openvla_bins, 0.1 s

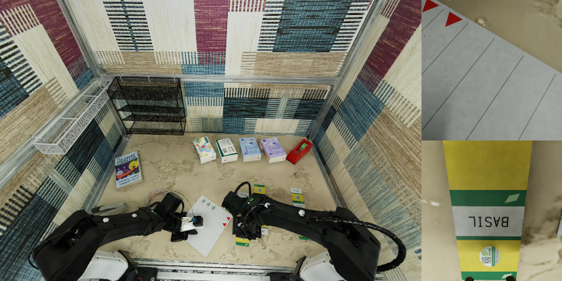R 131 370 742, 1 69 72, 99 9 -10, 24. L -68 377 773, 66 53 53, -3 72 -69, 0. Camera 834, -1 -69 -72

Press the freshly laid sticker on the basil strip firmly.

129 131 130 128 128 128 65 128 128 128 128 128 128 0
